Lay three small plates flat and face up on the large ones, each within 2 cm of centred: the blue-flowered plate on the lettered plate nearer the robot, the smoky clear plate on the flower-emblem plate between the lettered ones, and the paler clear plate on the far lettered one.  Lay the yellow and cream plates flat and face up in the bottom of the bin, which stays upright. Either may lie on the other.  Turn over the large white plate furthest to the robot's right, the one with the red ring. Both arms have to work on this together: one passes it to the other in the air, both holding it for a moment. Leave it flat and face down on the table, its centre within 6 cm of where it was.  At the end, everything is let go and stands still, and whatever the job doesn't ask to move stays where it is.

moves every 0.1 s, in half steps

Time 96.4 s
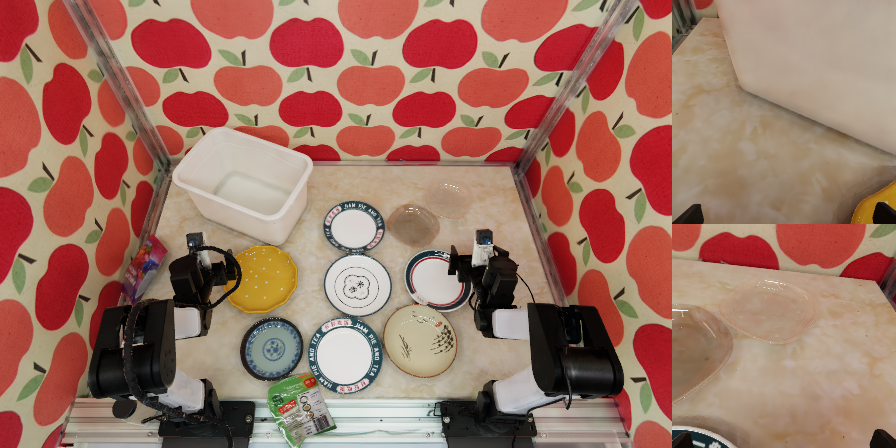C557 R587716371505537593599487500094 L418722368493545589600497509094

R497486504496500505493 L509480495497502504494
R497472508490500512493 L516462492495504507494
R495462516484500522483 L533450480489510517483
R492460523481500528487 L543450475484514525485
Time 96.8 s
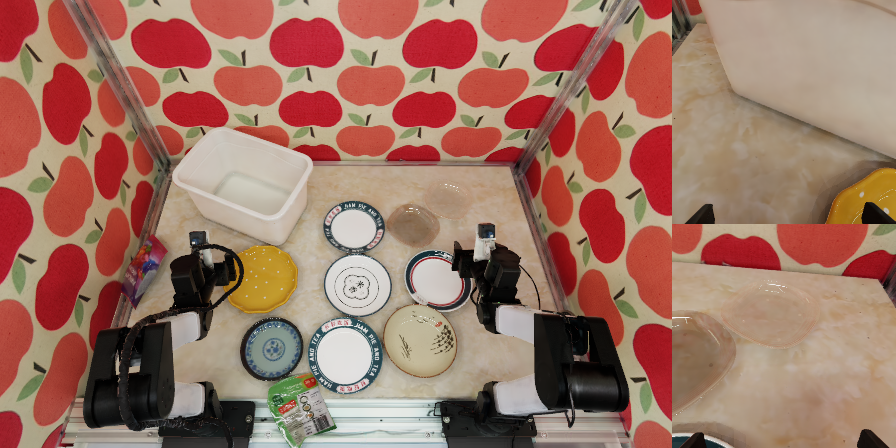C557 R587712373503540592600491500078 L422716366495546589600500505078

R489486517470498536482 L553472467473516530479
R485514510461498541488 L555494458464516535487
R483524507455498544483 L555512450460516539482
R480528509455498547489 L551518446459516542488
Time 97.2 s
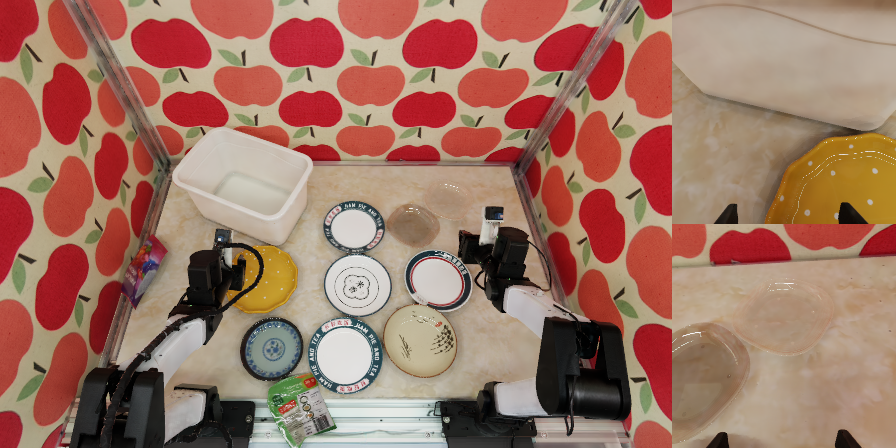C557 R586709377496550586600506501058 L433713362499555584599512494056

R478534509455498547485 L548518445461516541483
R478540505453498548490 L546514446463514542489
R475540504453498548486 L546512446466514543489
R476534506455498547491 L544510447468514542494
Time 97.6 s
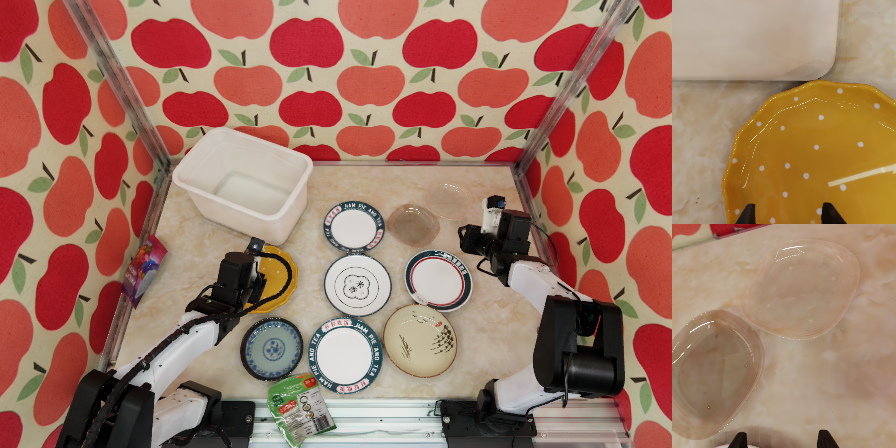C557 R584714381483566573596528497036 L447716352498570571592529474036

R474532507457498547495 L540512447468514542500
R474530507457498547500 L540516447466512543500
R473532505457498547500 L542518446466512543500
R473530505457498547500 L542518446468512542500
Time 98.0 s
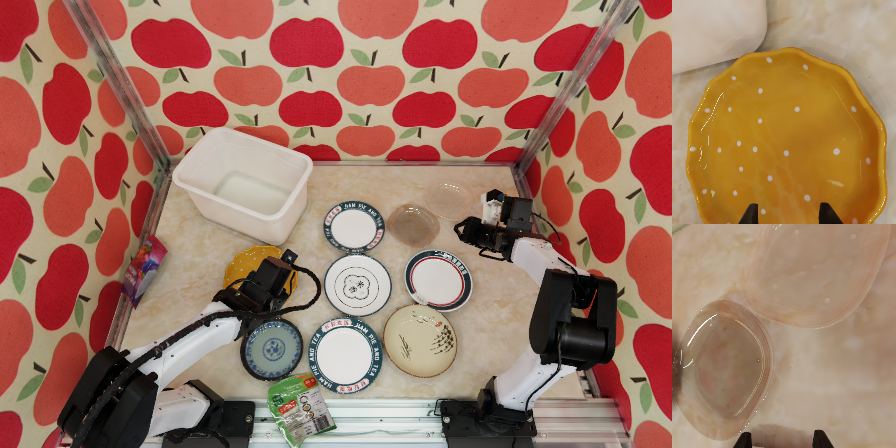C557 R583718385470573561589544491034 L457719345493579560582539458035

R477520499467498536500 L517510464480504531500
R478518496468498533500 L512508467482502530500
R478514496471498531500 L511504469484500526500
R480514501473498530500 L522502473484504526500
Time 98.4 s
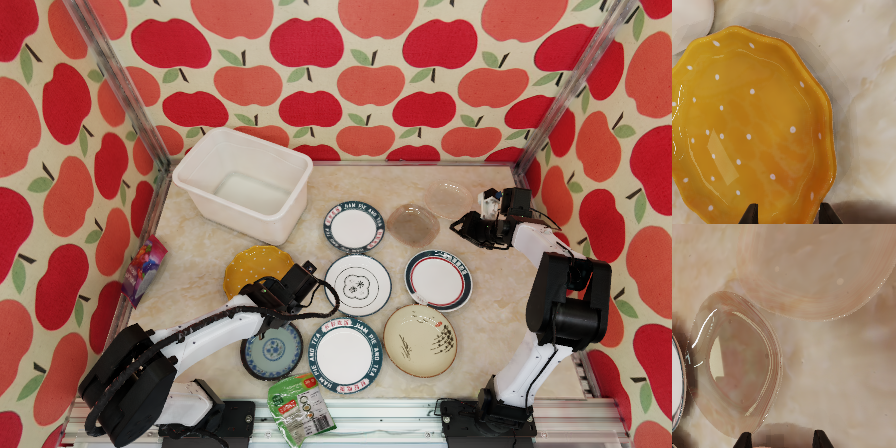C557 R580721387458576549581556484034 L464722339485585550571545446035

R484512495479500525500 L512498480490502519500
R484510495479500525500 L502498483491500518500
R485508497479500525500 L501498486493500517500
R487506505479498525500 L507498487493500517500
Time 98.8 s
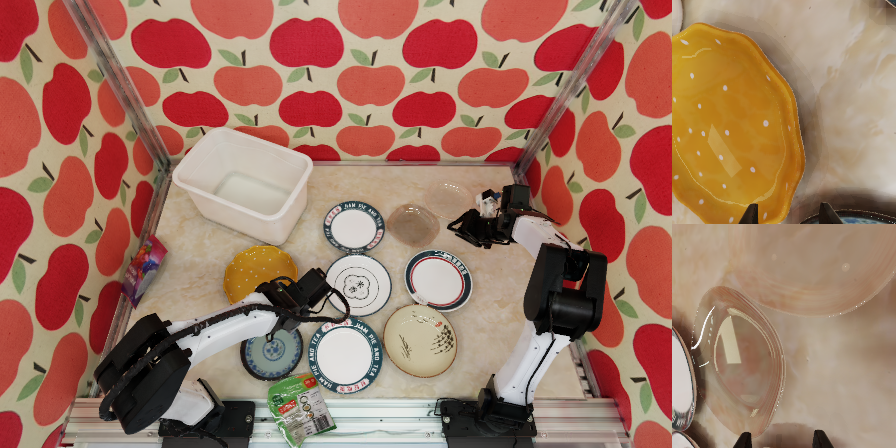C557 R579723388452576544577561479034 L467723336481587546567546442035

R488508499480498522500 L508496489495500516500
R486508496482498521500 L504494491496500514500
R486506491484500517500 L497492495498498513500
R486506496483500520500 L495492498498498510500
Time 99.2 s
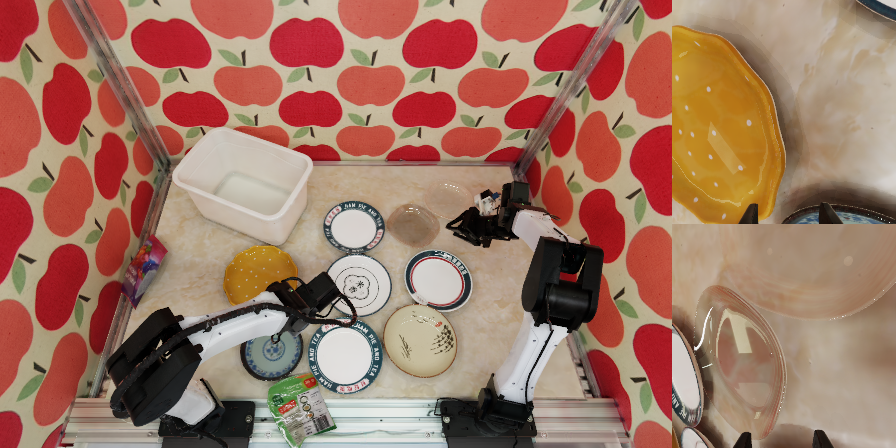C557 R578725389446575538572565475034 L469724334479587544563546438035

R487508500480500522500 L492490502500496509500
R488508504479500525500 L493490504502498508500
R489506497483500520500 L493490504503498505500
R489502488486500516500 L493490504503498505500
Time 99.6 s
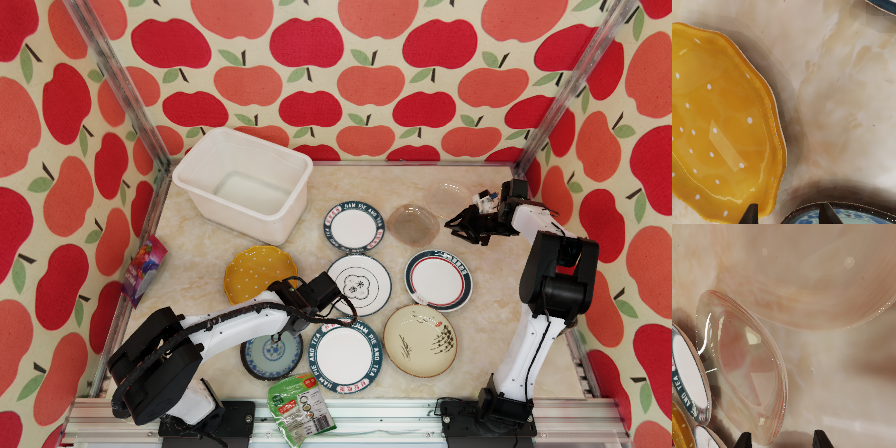C557 R578726390441573534568568471034 L469724334477587543563547438035

R489498488490500512500 L495492503503498505500
R491498491491500509500 L496494502
R493498495493500508500
R493498495495500507500
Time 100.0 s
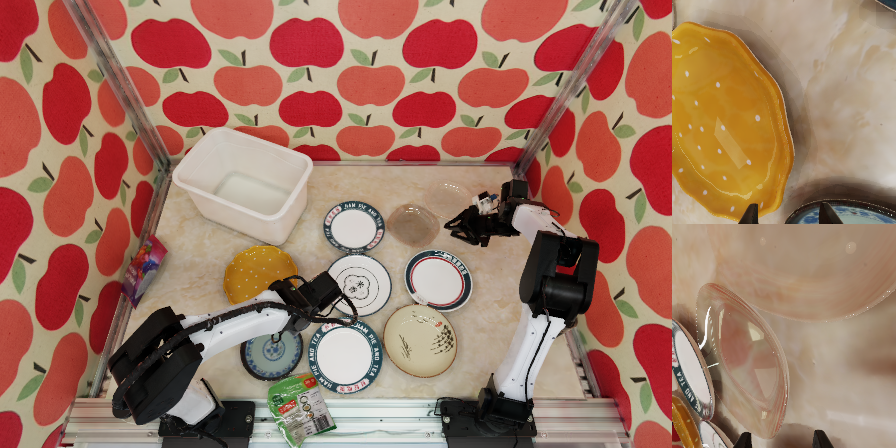C557 R577726389440573532566568469034 L468723334475586544562549439035

R494498497497500506500
R496500497496500505500
hold
hold
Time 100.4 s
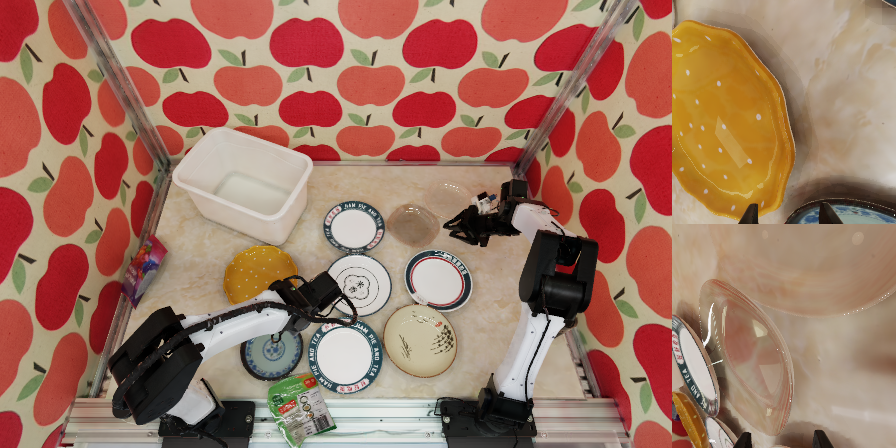C557 R577726389438572531564569468034 L468723334475586544562549439035

hold
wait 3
R497508504 L498512505
R494514510 L494524510498498501500
R487524514 L492534515
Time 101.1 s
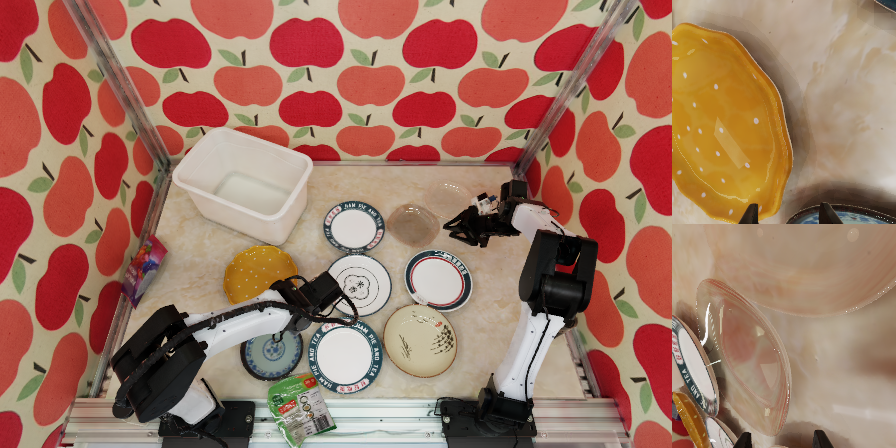C557 R577727389438572530564569467034 L469724335475586544563549439034

R482532517 L488540515
R476530519 L483540516
R470528520506500499500 L483540516
R468528517 L486538516
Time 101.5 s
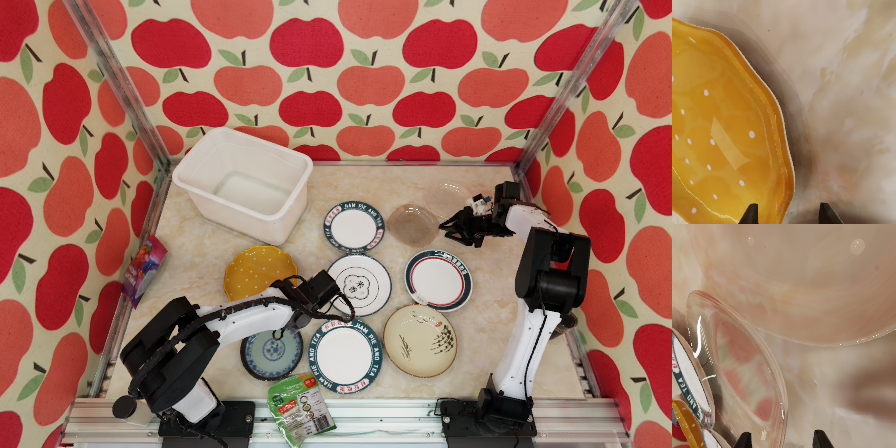C557 R574730392437571531563570467034 L467730337474586544563550440034

R473532512 L488538515
R477534508 L490534512
R480534506 L493530508
R488528502501500497490 L495524503497504499490
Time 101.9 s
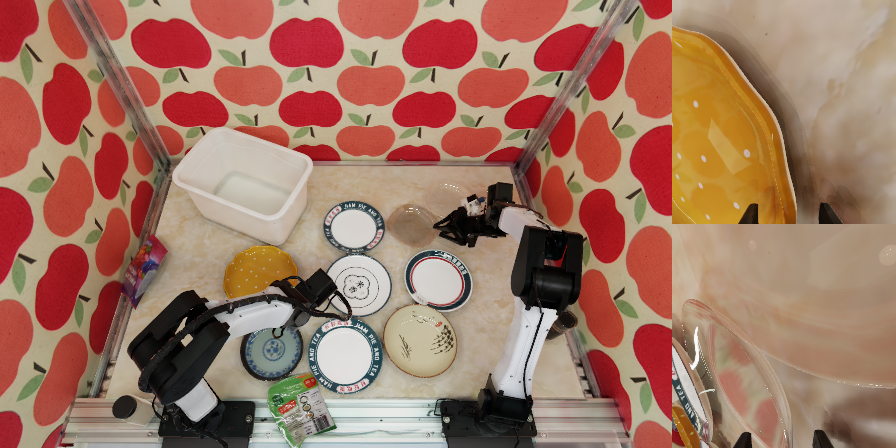C557 R572733393437571532563571467031 L466734339474586544563550440032

R490524498500500496490 L496518500497504499490
R494520497500500496482 L495516496497502499487
R493520495500498496487 L494516494496502500492
R494518494500498496482 L494512492496502500479
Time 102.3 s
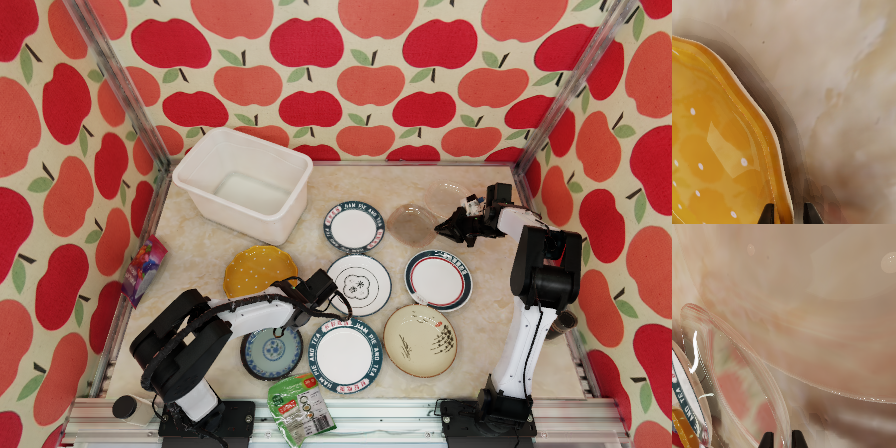C557 R572734394437570533562571467008 L466734340474585545563551441014

R494516492498498496488 L493510490496502500483
R494498494 L496482497500502500491
R495480496501498497500 L497454506504502500491
R486458487503494496500 L490432494507500501491
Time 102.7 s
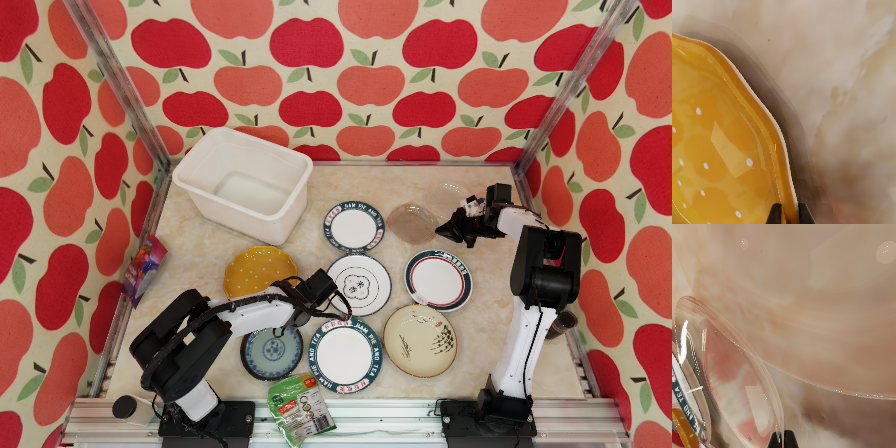C557 R572734393437571532562571466003 L466734340473585545562551441010

R476436481505492497497 L485412488509498500491
R454416461505484497497 L472388481516492501491
R433402447509476495497 L461374478520488503491
R422414435508472494497 L453370489523486506491
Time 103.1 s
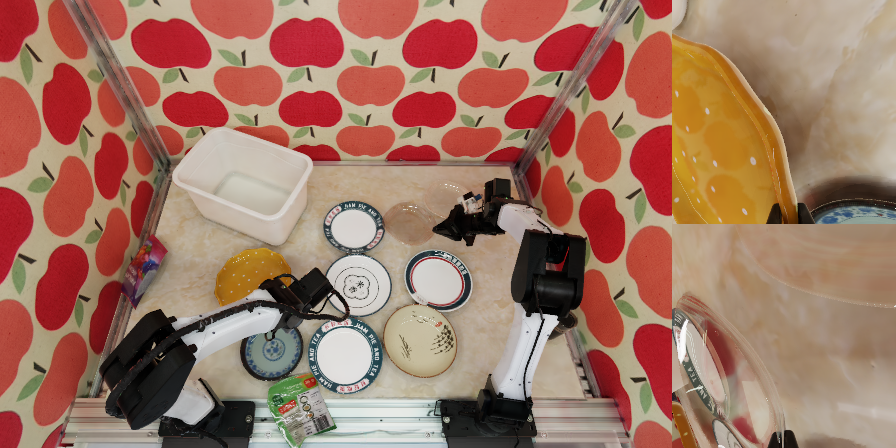C557 R566725389435571528564570470003 L463721335474586545565550442010

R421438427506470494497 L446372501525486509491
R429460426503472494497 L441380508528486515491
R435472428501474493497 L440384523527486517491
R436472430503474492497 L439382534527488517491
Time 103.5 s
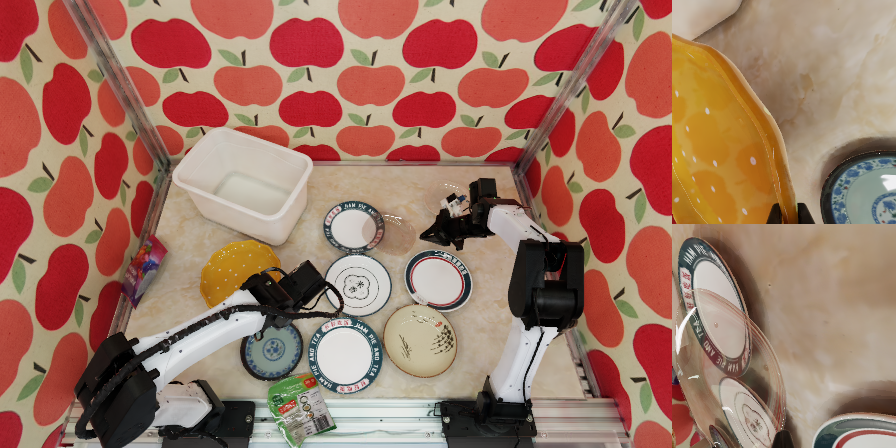C557 R555720379433572519568570478000 L459708333471584547567553448010

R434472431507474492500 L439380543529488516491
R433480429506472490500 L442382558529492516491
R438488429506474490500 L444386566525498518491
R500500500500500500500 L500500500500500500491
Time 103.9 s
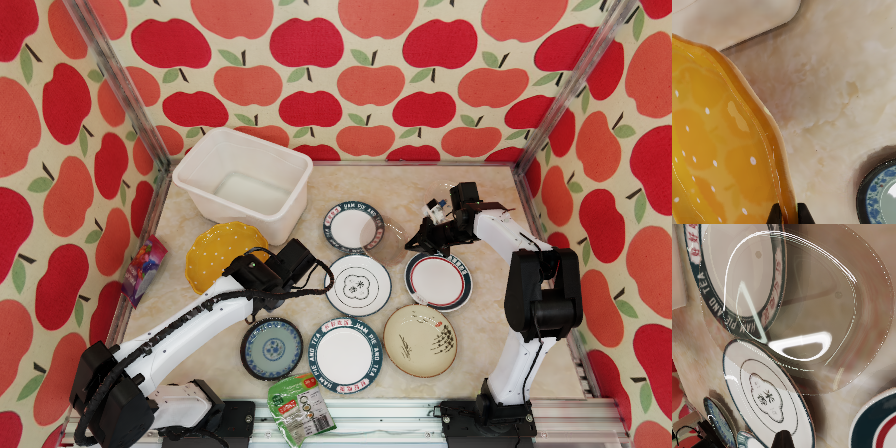C557 R543717370432572510571569486000 L454696340468581550570555454010

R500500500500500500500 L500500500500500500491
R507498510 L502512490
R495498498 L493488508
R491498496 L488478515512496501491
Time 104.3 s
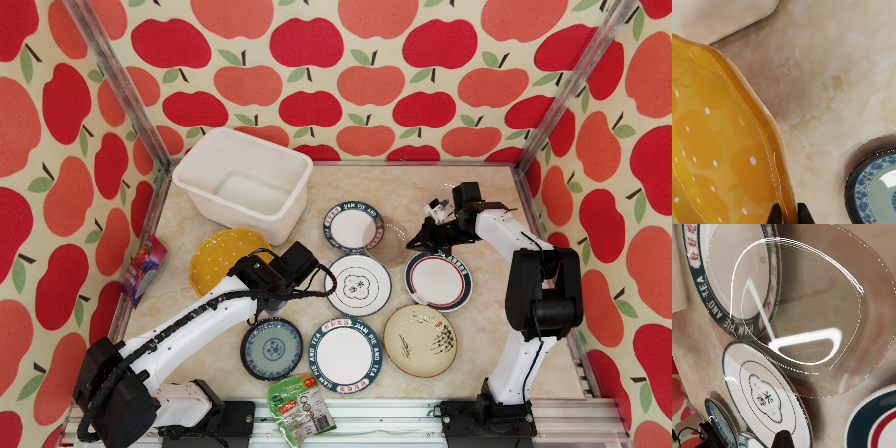C557 R545717371432572511571569485000 L456700337470584545569552450010

R491498496 L488476515513496502491
R491498496 L488478515513496502491
R488482495505496493514 L474458518514492506491
R486468494508494489506 L464440521516488509491
R486460496512492480506 L455418535520488512491
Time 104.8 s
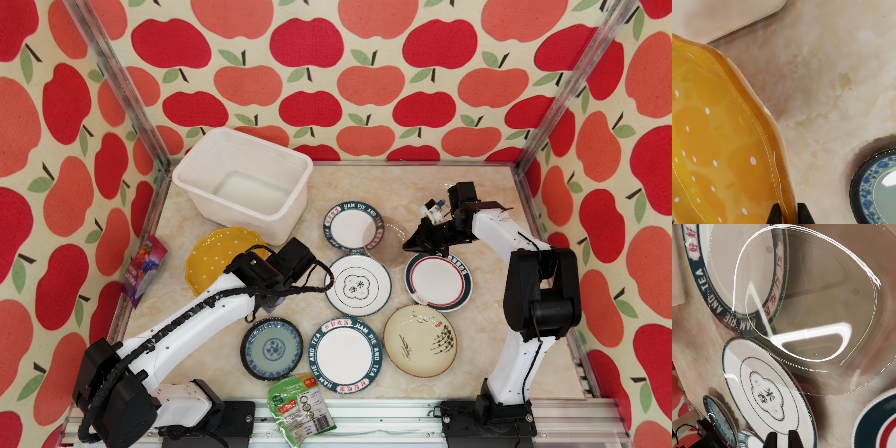C557 R543717370433573509572568486007 L454697338468583545570553452010

R490454498518492475500 L450406547523488517491
R496456500520492474500 L452414546521492518491
R497464499520492474506 L455424556517496523491
R498474501521492471506 L459434564510502524491
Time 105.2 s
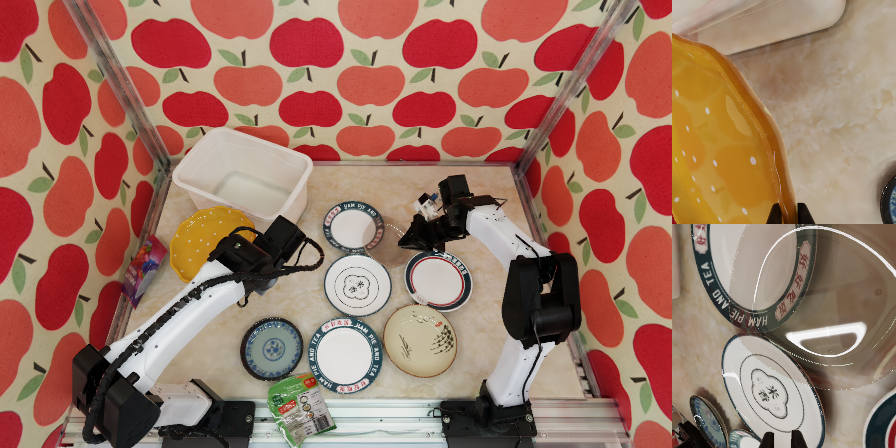C557 R540713370440579511579561493013 L449686345463579549572557461010

R497478499522490468500 L464434578509504525491
R500478500520492474500 L473446560509506520491
R502476504522492473505 L478448566510508519491
R503476505524492472505 L480452574508510519491
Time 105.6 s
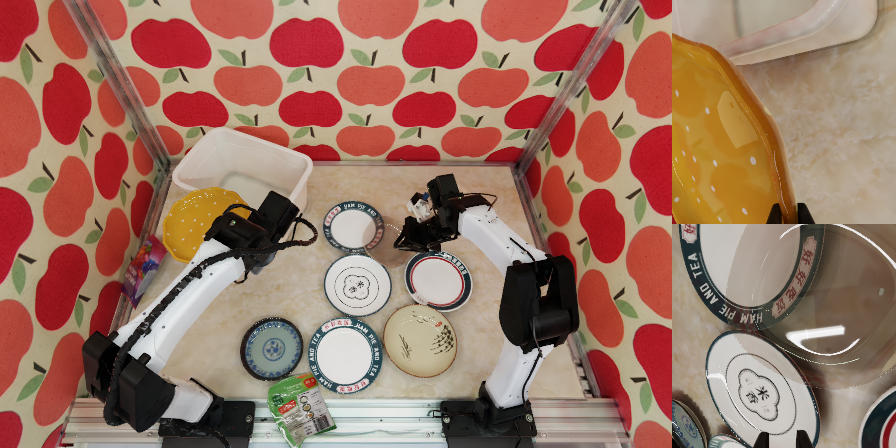C557 R538713368448585512585552500017 L446681354460577549568561459010

R498478505524490469500 L482448593509510518491
R499476507522492477500 L486456575510508515491
R502476508523492474506 L491460577510512511491
R503478510524492474506 L492460583510514511491
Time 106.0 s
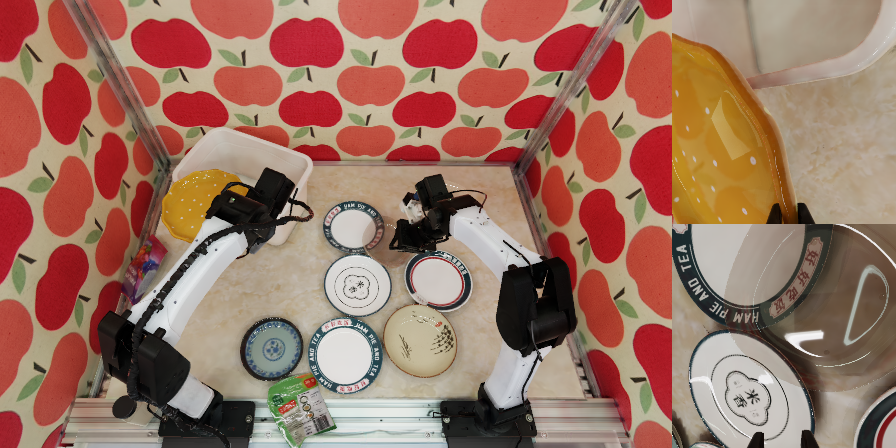C557 R536714368457589514590542507023 L444678364458576549563564456010

R497478508527490470500 L491458602509514509491
R500474509524492476500 L497464583512512505491
R502474512525492475505 L504472584510514502491
R503476514527492474505 L507476587509516500491
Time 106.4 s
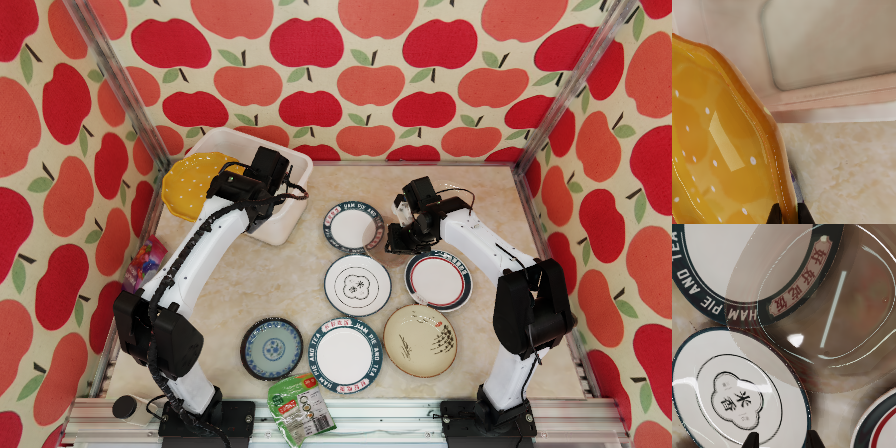C557 R534714367466593516594532514028 L443677375457575550559565453010

R498476513528490472500 L509476606510518497491
R499474514525492478500 L505476583510514497491
R498474517526492477505 L506482585511516494491
R500474521529492473505 L509482590512518493491
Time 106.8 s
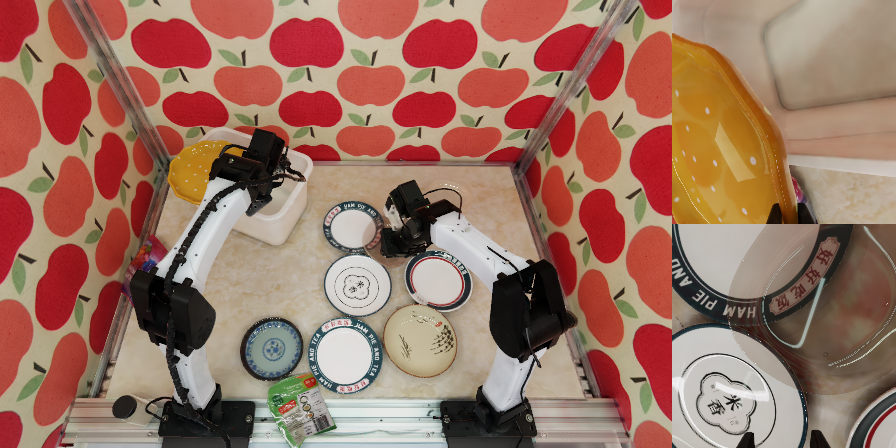C557 R532715366475595520596521520032 L442678386460577549557563448010

R494476519530490471500 L509484604511518492491
R489480517534488466500 L509492611511518490491
R488482520535486463500 L511498607512520489491
R496484522532490470500 L512494575511518490491
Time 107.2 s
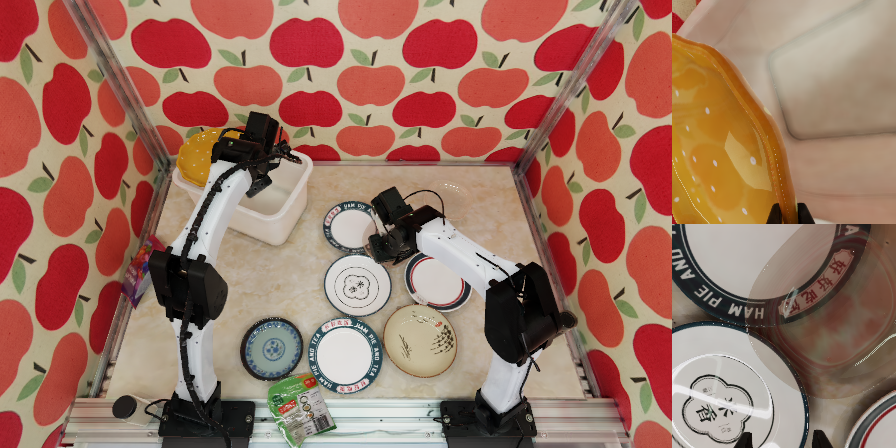C557 R527715364486595527595505530033 L441682400465579550556561444010

R498488522531490468500 L514482547512514493491
R496494522532490463500 L515468533517510493491
R490500519534488457500 L513460529520508494491
R484506517534486453500 L513458529520506494491
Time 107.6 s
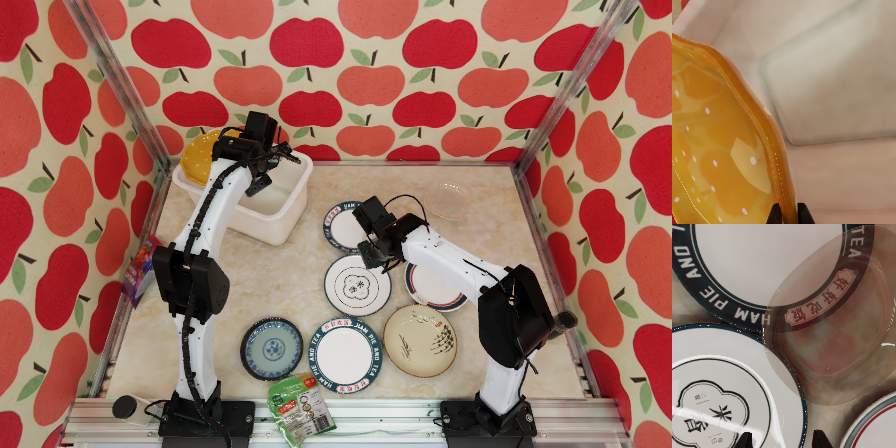C557 R524715364498593536592487537033 L442684401467581549555559440010

R488510520534488453500 L513458529520506494491
R493504522535488454500 L510460528520504494491
R501494527531494465500 L509470525516502496491
R502490526529494469500 L507480517512502496491
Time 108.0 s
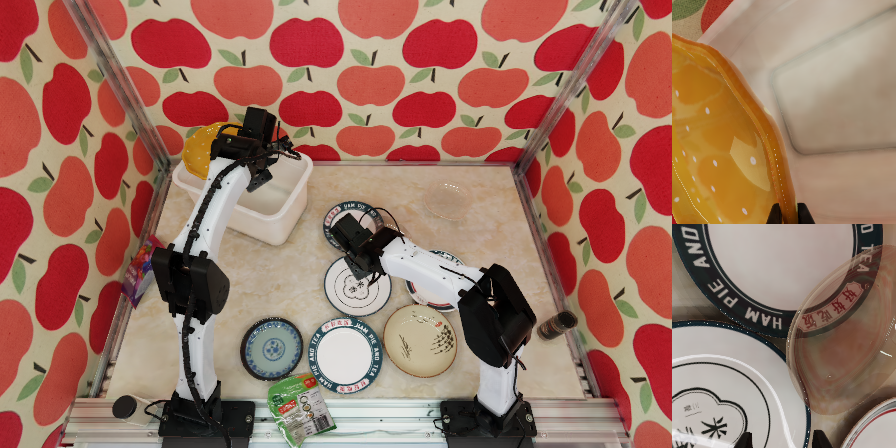C557 R520719363511588546584467542033 L443681404469579554555561443010

R502490526528496472500 L504484512508500498491
R498494522527494470500 L503490505506500499491
R497492520524494474500 L501492502
R497490520524494476500 L500496500
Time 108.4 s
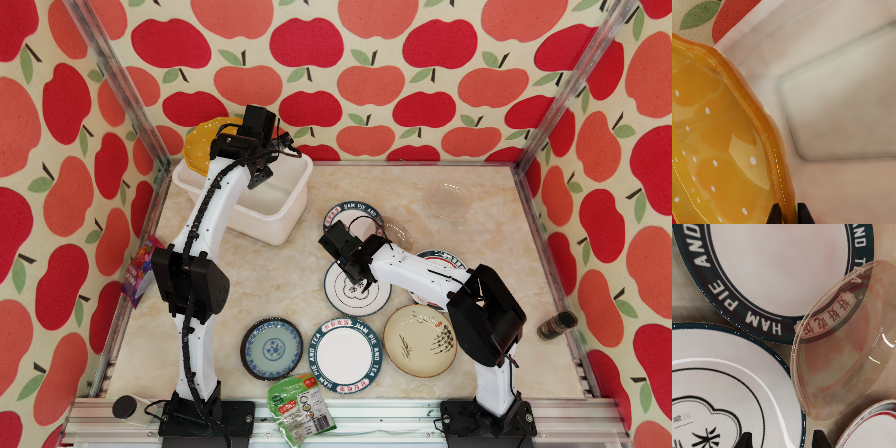C557 R519720363519583552578455544033 L443679405470577556555562444010

R497488520525496475500
R497488520524496476500 L500500496
R499488519520498483500 L499500494
R504486520518500486500 L497500495
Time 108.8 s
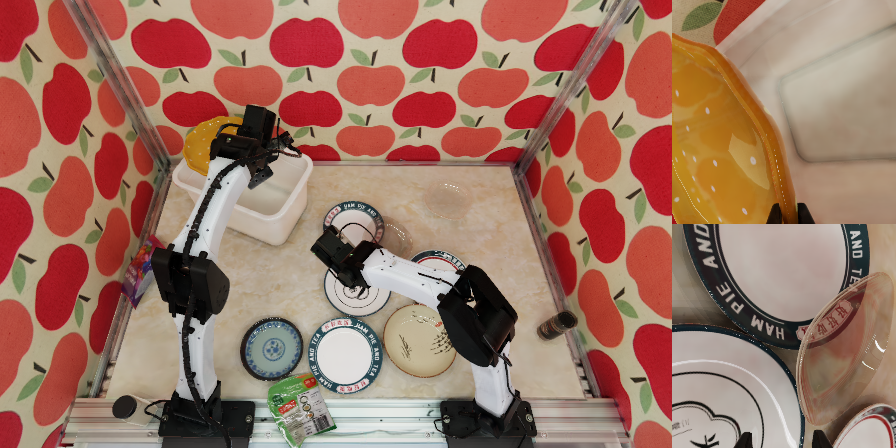C557 R517721363523580556573448544033 L443679406470577557555562445010

R507482521516502492500 L497500495
R506484520514502493500 L498498496
R505486518512502493500 L500494496
R505486518512502493500 L498494496
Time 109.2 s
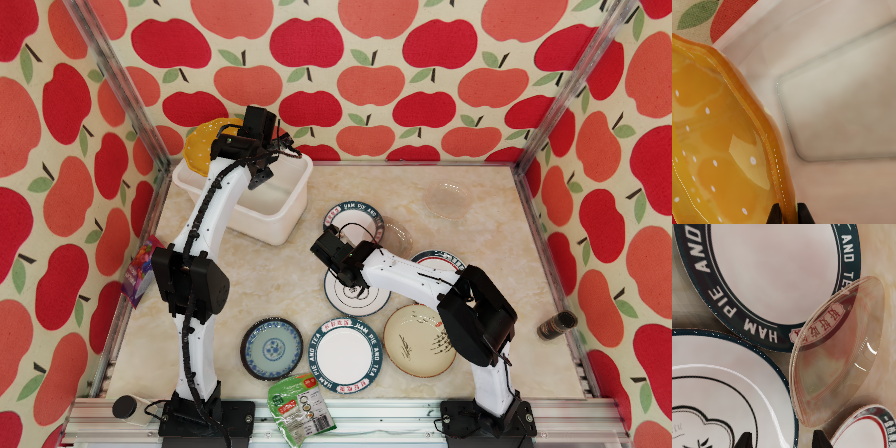C557 R518720364524578558572446543033 L443680405470577556555562444010

R504488516511502494500 L498494496
R503492510507502496500 L497494499
R503496505
hold
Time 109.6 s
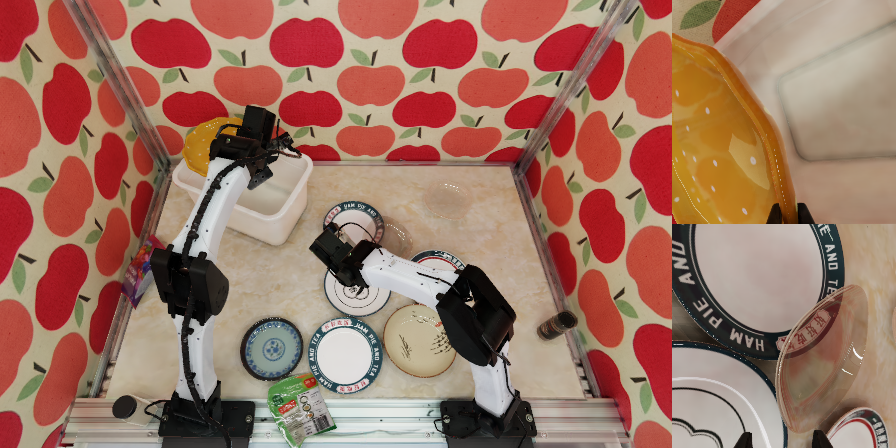C557 R518719366526575561571442540033 L443679405470577556555562444010

hold
hold
hold
R506510511496504500500 L504518500496498497491
R512520523492510497500 L511538499494496497491
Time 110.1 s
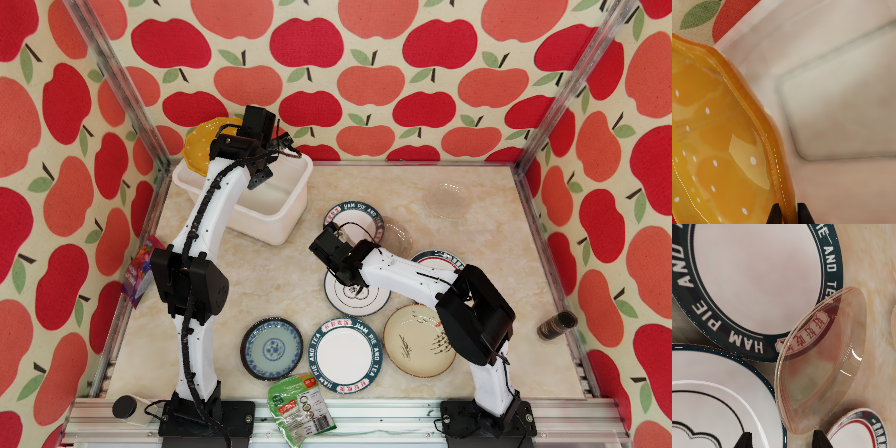C557 R518719367526574561571442540033 L443679405470577556555562444010

R517528527492510497500 L518566500488494490491
R525536521492508497500 L522594499481490485491
R524528508495504498500 L523590501482492487491
R517526507 L522606504478492484491
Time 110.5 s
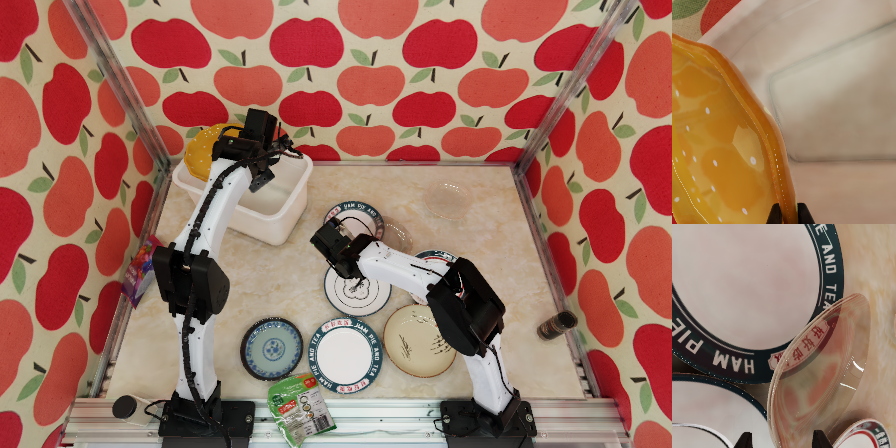C557 R519722371530575560572441538033 L444683405471579554560559446010

R515532510 L522622504475494482491
R517538511495500498500 L518634504471494479491
R520544512493500499500 L514642504469494480491
R518542509493500499500 L508644507472494481491
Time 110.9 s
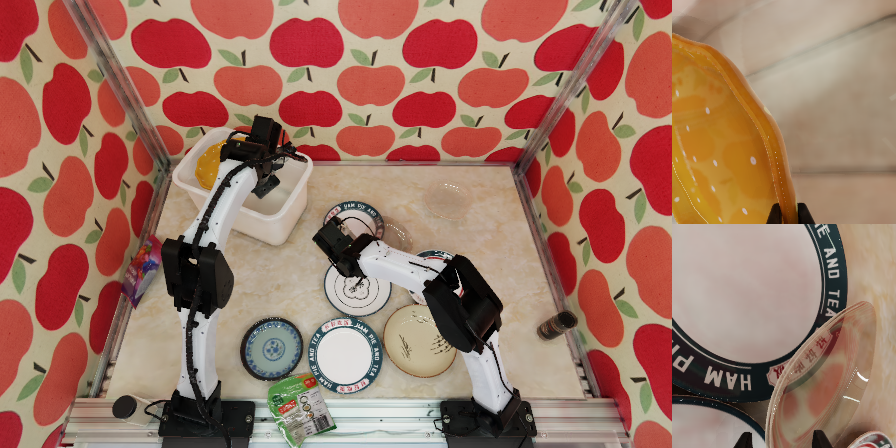C557 R521725373530574560572441537033 L446694406476585547565550443010

R514536506494500501500 L500642504475494482491
R509530500494500501490 L496638505475494484491
R506526494494500501490 L497634506478494484491
R507526492494500501482 L499630507482496487491
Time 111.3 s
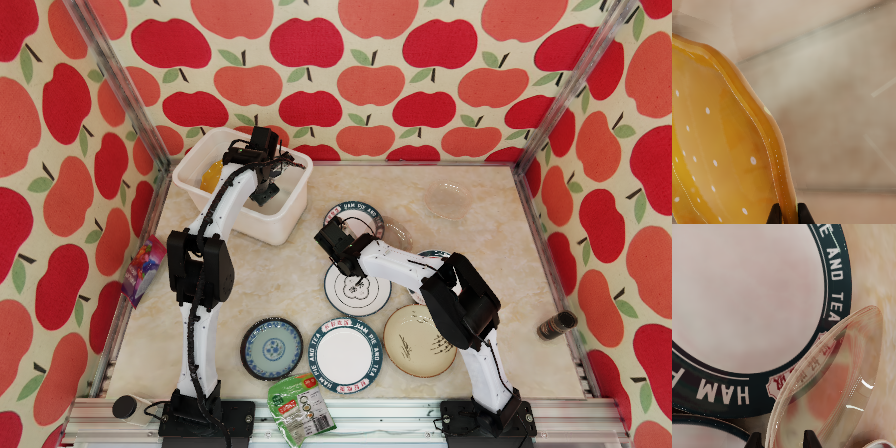C557 R521727375530574560572441537021 L445707407479589541568543441010

R507524492494500501488 L502630504482498487491
R506520490491500500482 L505608497484500491491
R508518489491500500488 L504584495486500491491
R508500489494500501500 L506564494487500493491
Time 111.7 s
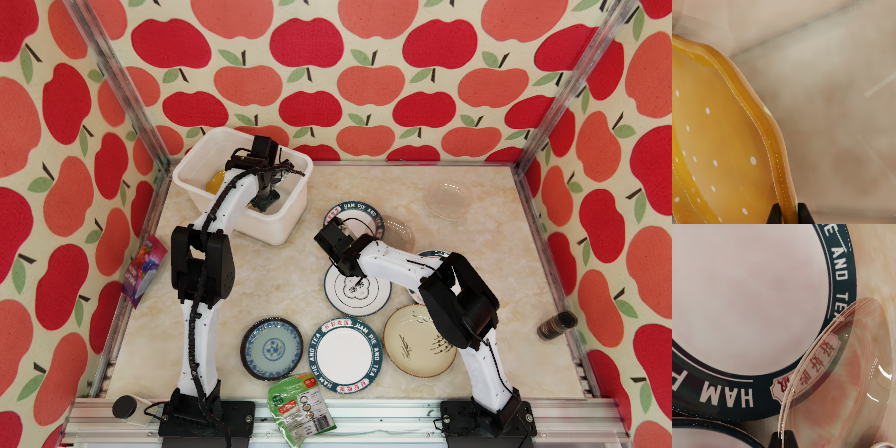C557 R521728375530574560572441537003 L444715408480590539569540440010

R507478492 L505556493487500493491
R499458478494498497500 L505554493487500493491
R492438463493494495497 L505554493487500493491
R478432446491492491497 L505550493488500495491
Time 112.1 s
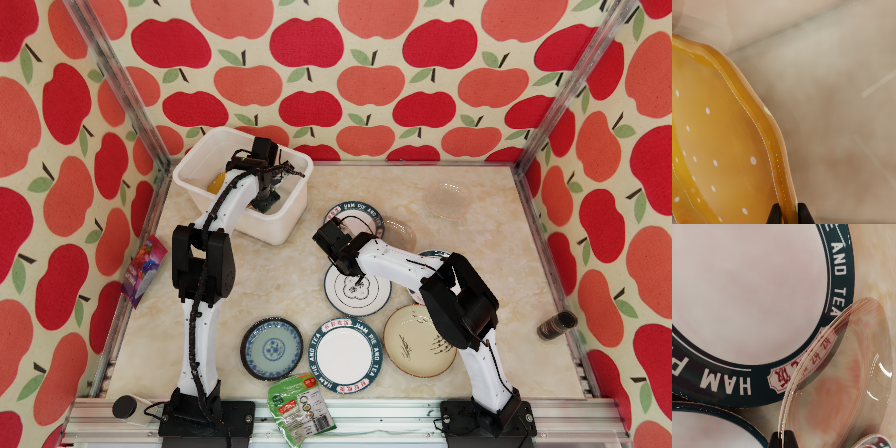C557 R520726373531575558569440540003 L445719408482591537570538440010

R468430426490488489497 L504538491491500496491
R469434424492490489497 L503518492494498497491
R476444420491490487497 L499502494
R482454419492492484497 L497498495
